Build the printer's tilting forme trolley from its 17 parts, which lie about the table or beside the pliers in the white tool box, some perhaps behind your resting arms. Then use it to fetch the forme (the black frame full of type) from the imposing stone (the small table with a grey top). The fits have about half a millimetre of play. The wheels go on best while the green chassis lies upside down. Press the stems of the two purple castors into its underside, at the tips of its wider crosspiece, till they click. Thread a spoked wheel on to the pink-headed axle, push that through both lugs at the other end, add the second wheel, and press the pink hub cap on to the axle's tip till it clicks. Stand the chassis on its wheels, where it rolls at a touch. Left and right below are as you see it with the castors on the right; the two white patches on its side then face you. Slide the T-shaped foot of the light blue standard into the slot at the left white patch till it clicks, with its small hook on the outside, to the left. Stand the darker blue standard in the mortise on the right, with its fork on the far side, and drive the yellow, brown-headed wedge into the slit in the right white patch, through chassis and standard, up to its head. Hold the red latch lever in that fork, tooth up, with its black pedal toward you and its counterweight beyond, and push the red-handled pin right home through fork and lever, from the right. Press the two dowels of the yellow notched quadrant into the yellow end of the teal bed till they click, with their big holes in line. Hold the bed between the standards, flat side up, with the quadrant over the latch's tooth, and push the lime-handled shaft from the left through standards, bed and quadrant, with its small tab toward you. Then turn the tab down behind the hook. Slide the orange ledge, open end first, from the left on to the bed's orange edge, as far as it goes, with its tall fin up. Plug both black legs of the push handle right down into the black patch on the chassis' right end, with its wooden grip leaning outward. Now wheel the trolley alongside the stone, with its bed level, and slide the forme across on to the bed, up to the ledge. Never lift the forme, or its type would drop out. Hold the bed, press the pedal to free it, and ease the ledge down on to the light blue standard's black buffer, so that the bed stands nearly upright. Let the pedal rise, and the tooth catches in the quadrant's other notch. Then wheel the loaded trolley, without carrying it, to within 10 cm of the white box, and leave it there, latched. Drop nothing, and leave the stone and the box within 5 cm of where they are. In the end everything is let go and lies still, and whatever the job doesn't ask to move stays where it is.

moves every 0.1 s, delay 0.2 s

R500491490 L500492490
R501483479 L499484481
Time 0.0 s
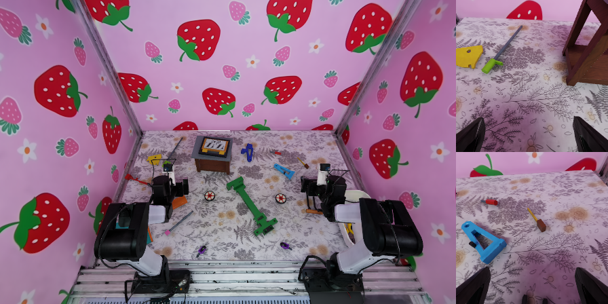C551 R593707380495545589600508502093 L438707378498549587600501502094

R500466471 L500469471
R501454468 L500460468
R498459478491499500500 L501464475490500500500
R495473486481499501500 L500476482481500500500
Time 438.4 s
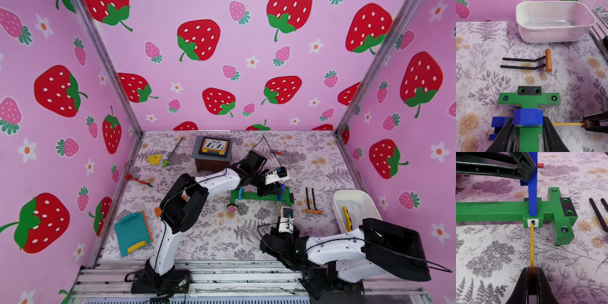C551 R550712334505545589600502494009 L551697357583556497495503400028

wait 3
R501499501499500500491
R501499502
R501499503
R499499504
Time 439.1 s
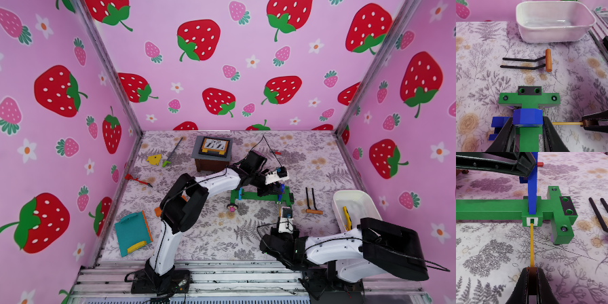C551 R550712334506545589600500493009 L551697357583556497495503400028

R498499505
R498499507
R497500508
R497499506 L500500498
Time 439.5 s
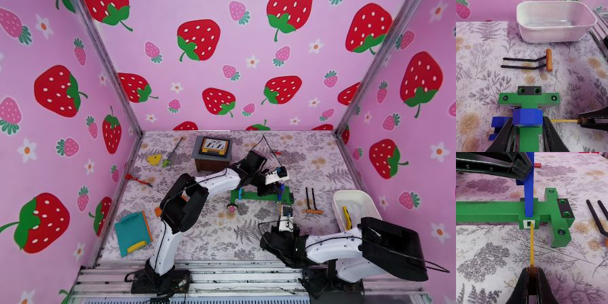C551 R551712335507545589600499493009 L551697358583556498496503400028

R496498504 L500500496
R496498502 L500500495
R497498501 L501500494
R497498501 L501500495
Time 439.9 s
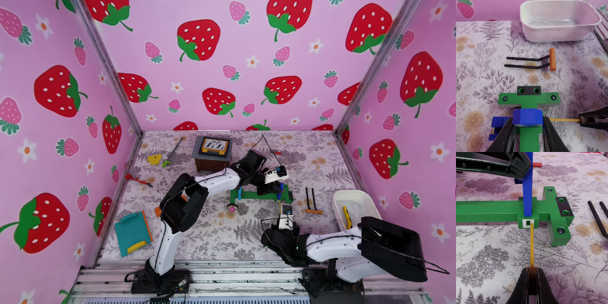C551 R551713337507545589600498493009 L551697359583556500497504400028

R497498501 L500500495
R497498501 L500500495
R497498501 L501500495
R497498501 L501500495
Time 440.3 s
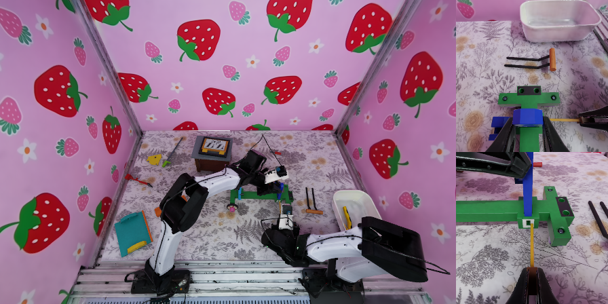C551 R551713337506546589600499494009 L551697359583556500497504400028

R497498501 L501500496
R497498501 L501500496
R498498501 L501500496
R498498501 L501499496
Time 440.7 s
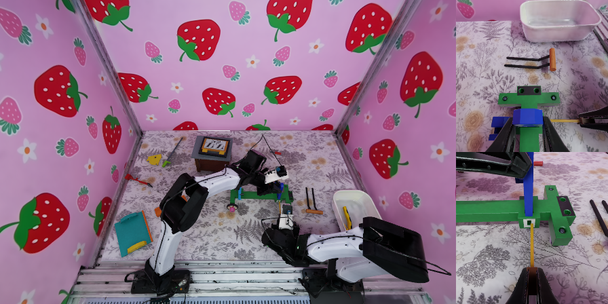C551 R551713337506546588600500494009 L551697359583556500497504400028

R499498501 L501499496
R499498501 L501500496
R499498501 L501500496
R499498501 L501500496
R499498501 L501500496
R499498501 L501500496
R499498501 L501500496
R499498501 L500500497
R498499498 L500500497
R498499495 L501500497
R498499492 L501500497
R499499493 L501500497
R501499495 L499501504
R500499496 L498501510502496502490
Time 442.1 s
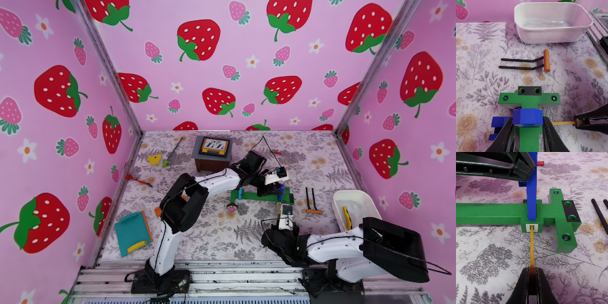C551 R551712336505546589600501494009 L552696355583555494492502400028

R499499498 L497501511502495502490
R500499499 L497501511502495502490
L497501510502495502490
L498501510502495502490
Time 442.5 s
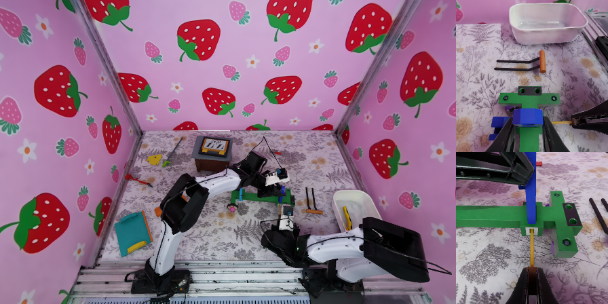C551 R551712336506546589600502493009 L552696355583555494491501400028

L498501510502495502490
L498501509502496502490
L498501508502497501490
L498501506
R501501499 L499500505
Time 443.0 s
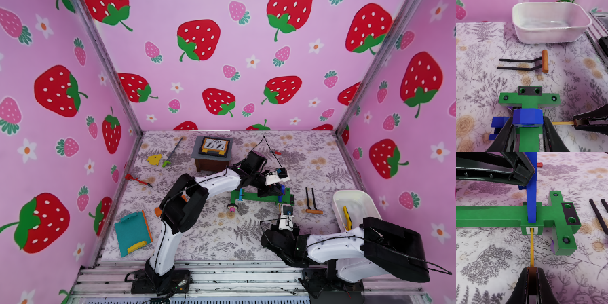C551 R551712336506546589600502493009 L552696356583556496494502400028

L499500503
L500500502
hold
hold
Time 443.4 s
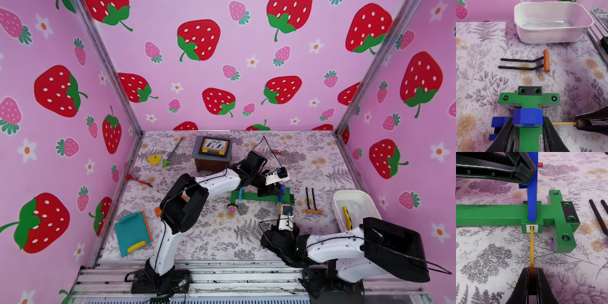C551 R551712336506546589600501493009 L552696356583556497495502400028

hold
R500501500498501500491
R500501500496501500491
R500502502496501500491
R501503505497501500491
R500503508
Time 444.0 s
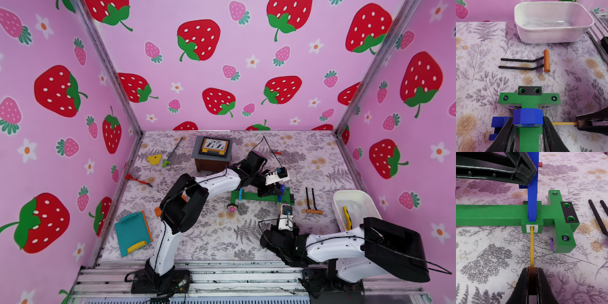C551 R551712336507547588600499493010 L552696356583556497495502400028

R499503510
R500503512
R500503513
R500503513
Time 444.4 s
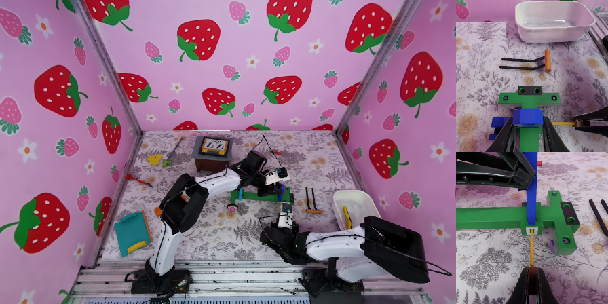C551 R550711338507547588600501491010 L552697357583556498495503400028

R501504512
R500503509
R500503508
R501504509 L500500498
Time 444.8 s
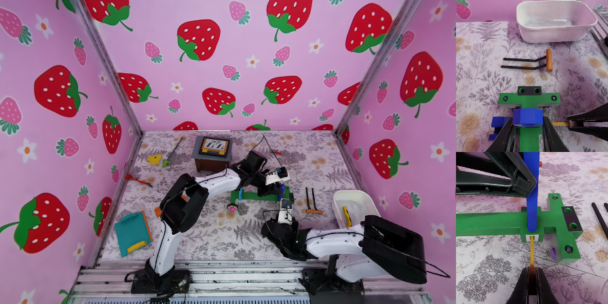C551 R551711341507548587600501492009 L551697357583556498496504400028

R501504510 L500500497
R501503511 L501500497
R502504509 L500500497
R502503507 L501500496
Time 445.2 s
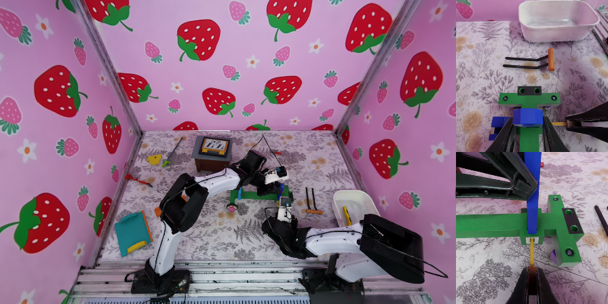C551 R550711343506549587600500493009 L551697358583556499497504400028

R502503505 L501500496
R502503504 L501500496
R502503503 L501500496
R502503503 L501500497
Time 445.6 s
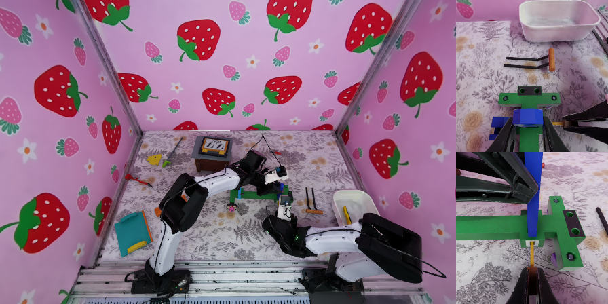C551 R550711344506549587600500493009 L551697359583556499497504400028

R502503502 L501500497
R502503501 L501500497
R502502500 L501500497
R502502500 L501500497
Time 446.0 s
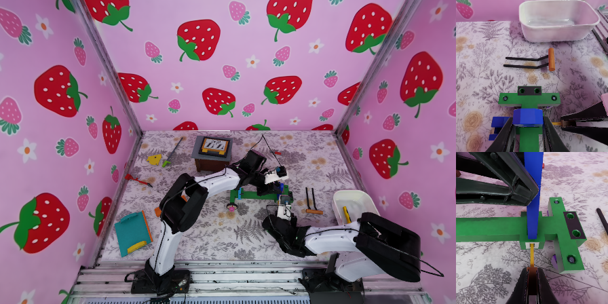C551 R550712345506548587600500493009 L551697358583556499496504400028

R502502499 L501500497
R502502499 L501500497
R502502499 L501500497
R501501499
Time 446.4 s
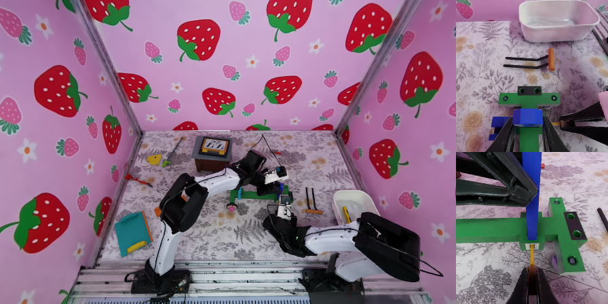C551 R550712345506548587600501493009 L551697358583556499496504400028

R500501498 L499500504
R499501498 L499500505
L499500505
L499500505
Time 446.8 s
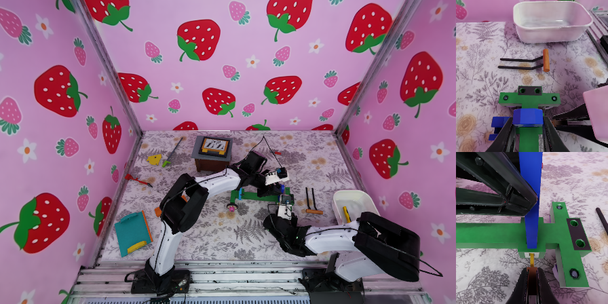C551 R551712345507548587600501492009 L551697356583556496494502400028

L499500505
L499500505
L499500505
L499500504
L500500503
L500500503
L500500503
L500500503
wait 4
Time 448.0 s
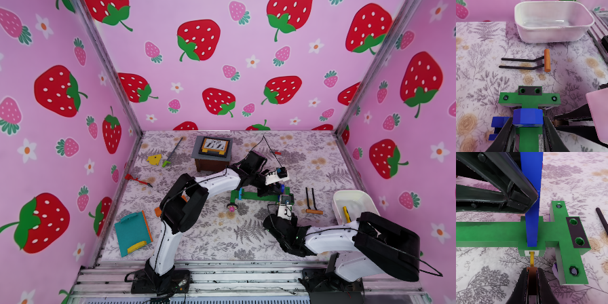C551 R551712345507548587600501492009 L551697357583556497495502400028

R501500504
R501500508
R501500508
R499500509
R500500510500500500491
R500500511
R500498510501501501491 L500500497
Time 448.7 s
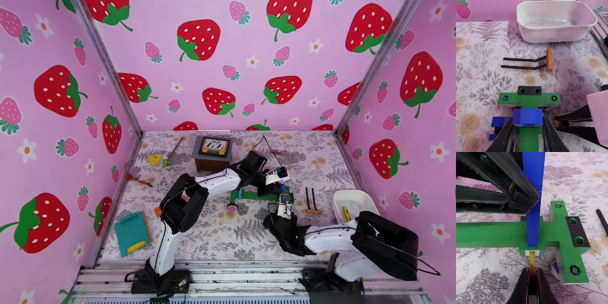C551 R551712346507548588600500492009 L551697358583556499496504400028

R499497510 L500500496
R500497508 L500500496
R500497507 L500500496
R500498506 L500500495
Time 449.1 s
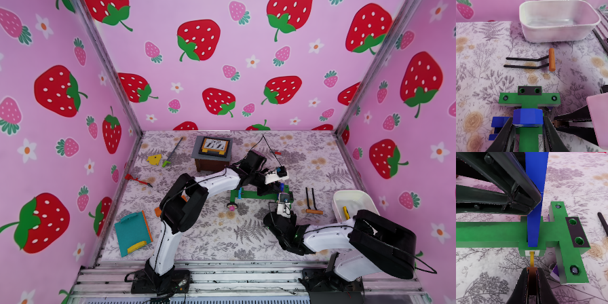C551 R551712347507547588600499493009 L551697359583556500497505400028

R500499505 L500500496
R500499505 L500500496
R501500504500501502491 L500500496
R501500504 L500500496
R501500504 L500501496
R501500504 L500501496
R501500504 L500501496
R501500504 L500500496
R501500504 L500500496
R501500504 L501500497
R501500504 L501499497
R501500504 L501499497
R501500504 L501500497
R500500504
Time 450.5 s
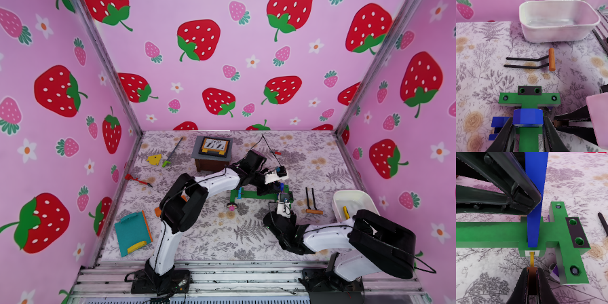C551 R551712348507547588600499493009 L551697358583556498496504400028

R500500503
L500500503
L500500503
L500500503
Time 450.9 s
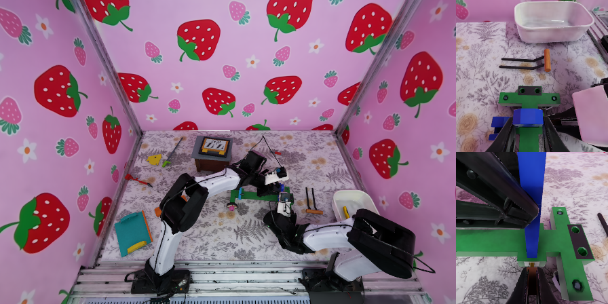C551 R551712349507547588600500492009 L551697357583556496494502400028

L500500503
L500500503
L500501503
L500500503
L500500503
L500500503
L500500503
L500500502
L500500502
L500500502
L500500502
L499500502
L499500502
L499500502
R500499503 L500501496499501501490
R500497506501500501491 L500503491497502501490
R500497507 L501504486495504501490
R500496508502501501491 L501505480493505501490
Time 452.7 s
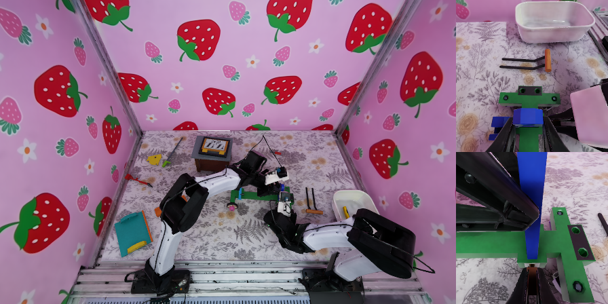C551 R551712349507547588600500491009 L551697357583556497495503400028

R499496506 L500505481493505501490
R499496505 L500504481493505501490
R499496505 L501504481493506501490
R499496505 L501504481493506501490
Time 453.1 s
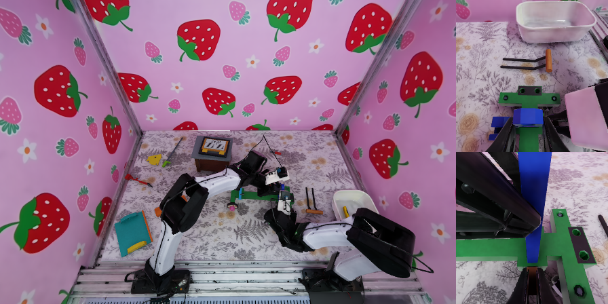C551 R551712350508548588600500491009 L551697357583556498495503400028

R499497503 L500503485495504500490
R499498502 L499502489496504500490
R499498501501501501491 L499502492497503500490
R499499500 L498501495498502500490
L498501495498502500490
R500499500 L498501498499501500490
R501500499500501501491 L498500501
R501501498 L497499504501500500490
L497499503
L498499503
L497500503
L497500503
L497500503
L497500503
L497500503
L498499503
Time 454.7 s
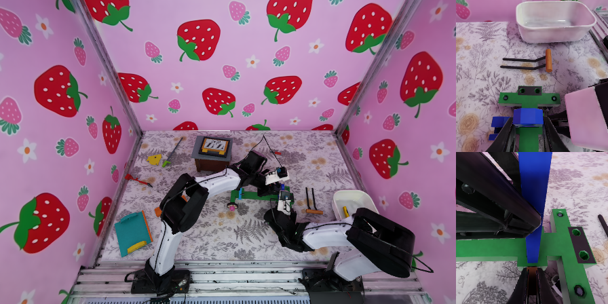C551 R551712350508548588600500491009 L551697357583556498495503400028

L498499503
L499499502
hold
hold
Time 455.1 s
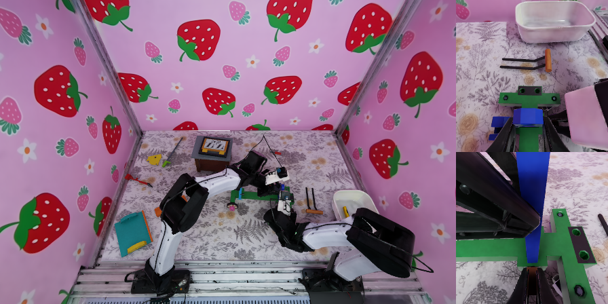C551 R551712350508548588600501491009 L551697357583556497495503400028

hold
hold
L500499502
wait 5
R501500500 L501500500
R500500500 L502500498
L501500498
L501500498
L501500498
L501501498
L501501498
hold
hold
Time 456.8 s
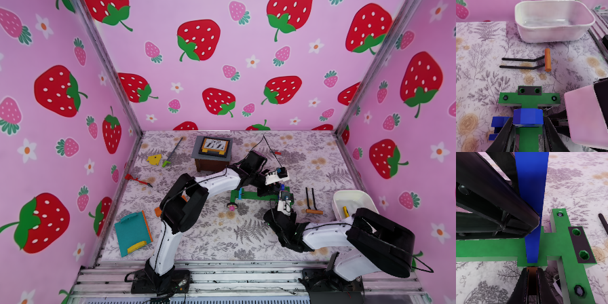C551 R551712350508548588600501490009 L551697357583556497494503400028

hold
R500500500500500500515 L500500500500500500515
R500500500500500500515 L500500500500500500515
R500500500500500500513 L500500500500500500514
R497496502 L502496500
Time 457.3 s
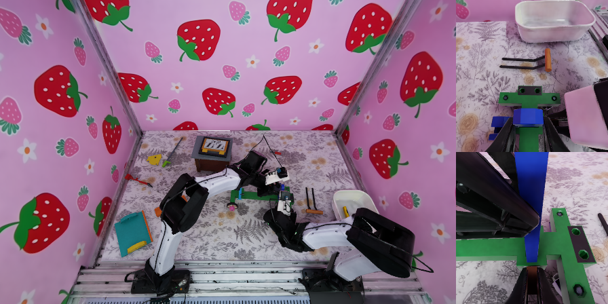C551 R552713349509549587600499490017 L551697357582557497495503400035

R496494503502500503500 L504492501501502497500
R496494503502500503500 L504492501501502497500
R496495503502500503500 L504493500501502497500
R496495503502500503500 L504493500501502497500
R496495503502500503500 L504493500501502497500
R497496502 L504493501501501498500
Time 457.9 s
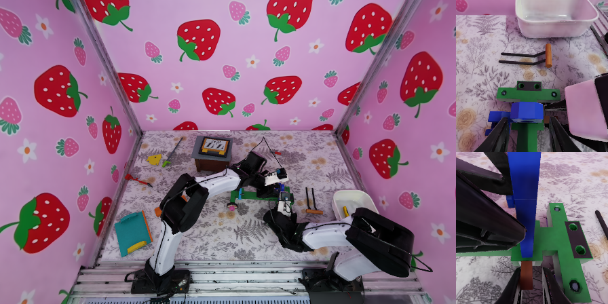C551 R552714349510550586599498490023 L550698357581558498496502400043

R498497502 L504494501
R498498501 L503495502
R499498501
hold
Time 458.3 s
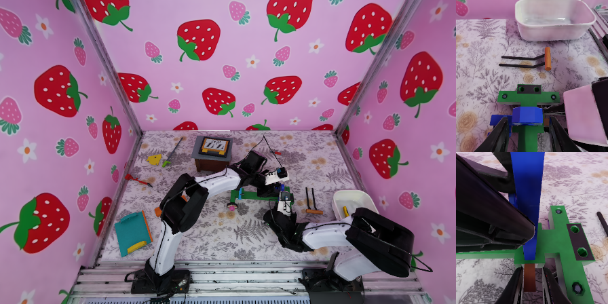C551 R552713349509549587600499490023 L551697357582557497495502400043

hold
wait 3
R499493496 L492492501
R498487491 L485483502
R498482487 L476475505500498501500
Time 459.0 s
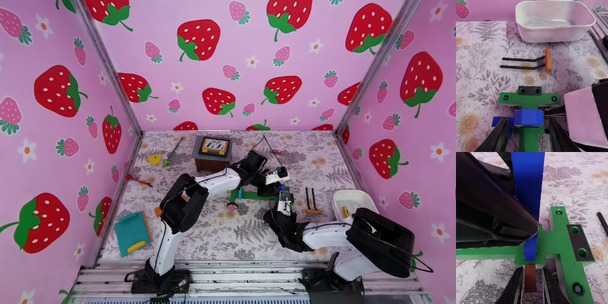C551 R552712349509548587600500490023 L551696357582557497495503400043

R500482484 L469465508500495501500
R504485488497500494500 L462462514500490502500
R504487491496500492500 L458467515499487504500
R506491494496500491500 L462481511497487506500
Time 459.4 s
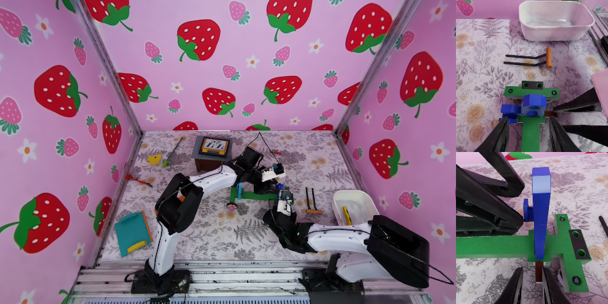C551 R548705347504548588600506493023 L546691359582557499498502400043

R504491496495499490500 L459491510495485508500
R504489498494498490500 L456496509493483509500
R502487500494498491500 L453496509493482509500
R501486499493497491500 L450493510493481509500
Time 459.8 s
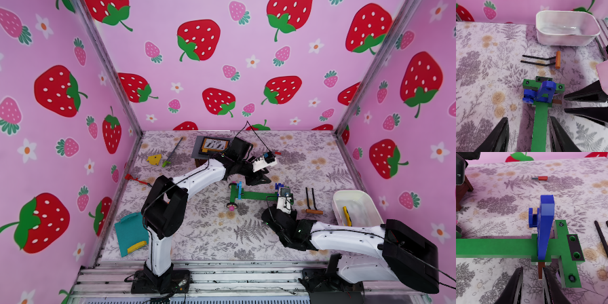C551 R547700346505550587600503493023 L536682364581558508509502400043

R502488498492496490500 L449492509494480509500
R504491497491495490500 L452495506494481509500
R505489496491495490500 L450497503493480509500
R506488495491494490500 L449497501493480509500
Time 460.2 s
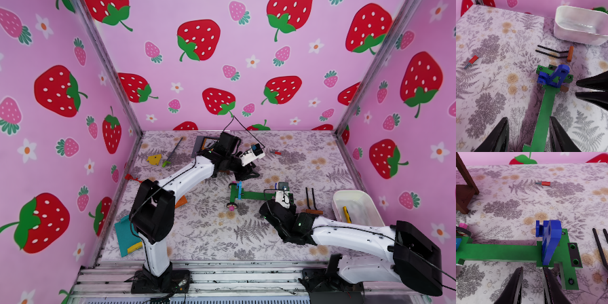C551 R545693347504552585600500495023 L524677369575563519525499403043

R505488495492495490500 L450498500493481508500
R507485494491494490500 L449498499493480508500
R508483494490493489500 L448499497493479508500
R508483494490493490500 L451501495493481508500
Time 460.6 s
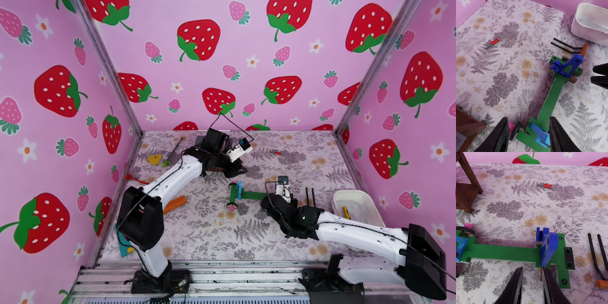C551 R545686347503556583600497499023 L511674371568567529542497409043

R508482493488492489500 L449501494493480508500
R509483492486491488500 L447501493493479508500
R509487493487491488500 L451503491493480507500
R507493495486490488500 L450505492492479507500
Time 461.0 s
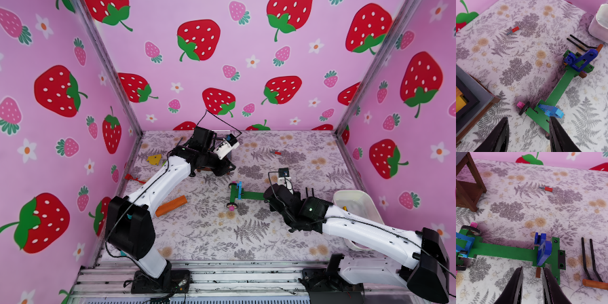C551 R545677348501561579600493504023 L498671371560571537557496418043

R504498497484488488500 L449508493492477508500
R502503498486490489500 L458510493493481507500
R497506502485488490500 L456514494493479507500
R494510506484486490500 L454515497493476507500
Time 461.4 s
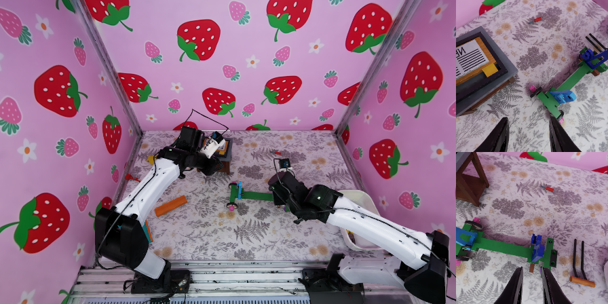C551 R546670349499568573599489512023 L486669371549575545572495430043

R490512514483484491500 L449518501493473507500
R488514519484483492500 L448519504493471507500
R485518522484481494500 L449521506494470507500
R483520524484480495500 L450522507495470507500
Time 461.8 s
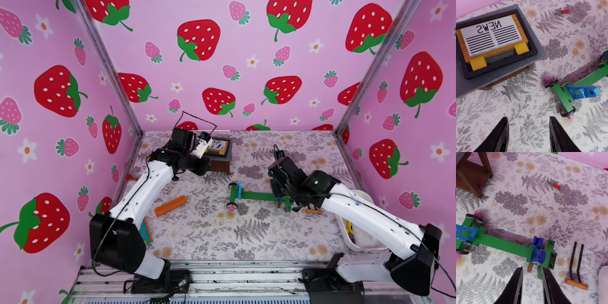C551 R544670355496577564596486523023 L473672372534580550586495450043

R484522528485479497500 L450523507496470507500
R484523530486478499500 L450522509497469506500
R487524532487478500500 L450522509498469506500
R487524534489477502500 L450522509498469506500
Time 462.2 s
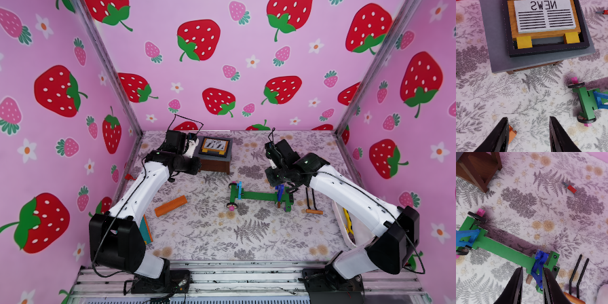C551 R541673364490584554592487537023 L462677375519583553596496471043

R488518522492482502500 L462520505498477506500
R490519522493482503500 L462520503498477506500
R492519526494481505500 L459520501498476506500
R491516522495484504500 L464517500498479505500
